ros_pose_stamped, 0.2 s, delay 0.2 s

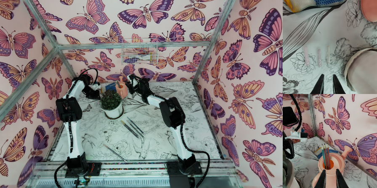R 545 54 199, 63 77 -12, 77 -64 0, 19. L 495 303 76, 12 -30 -95, -21 -94 27, 15. Camera -119 -64 864, 64 1 -77, -1 -100 -2
right_pose: {position: {x: 0.5452, y: 0.0544, z: 0.1985}, orientation: {x: -0.676, y: -0.320, z: -0.600, w: 0.283}}
right_gripper: {position: 0.0195}
left_pose: {position: {x: 0.4951, y: 0.3028, z: 0.0756}, orientation: {x: 0.982, y: -0.097, z: 0.073, w: 0.147}}
left_gripper: {position: 0.0155}

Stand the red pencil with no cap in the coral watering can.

right_pose: {position: {x: 0.5451, y: 0.0543, z: 0.1981}, orientation: {x: -0.676, y: -0.320, z: -0.600, w: 0.283}}
right_gripper: {position: 0.0204}
left_pose: {position: {x: 0.4955, y: 0.3066, z: 0.0869}, orientation: {x: 0.981, y: -0.101, z: 0.083, w: 0.142}}
left_gripper: {position: 0.0151}
